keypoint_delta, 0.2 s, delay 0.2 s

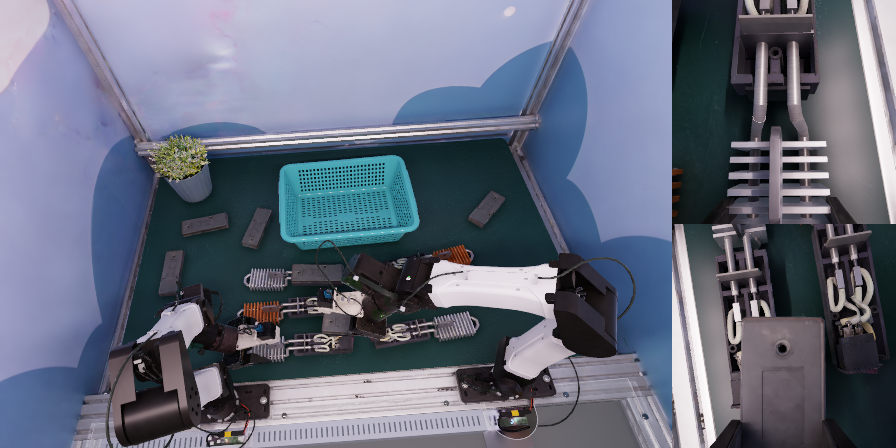R 12 832 321, -44 90 3, 10 2 99, 45. L -190 914 291, 66 75 4, 4 2 -100, 52. Camera 936, -2 82 57, 100 3 0

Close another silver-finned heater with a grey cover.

R450500491496495503479492473 L500500500499500516501500483
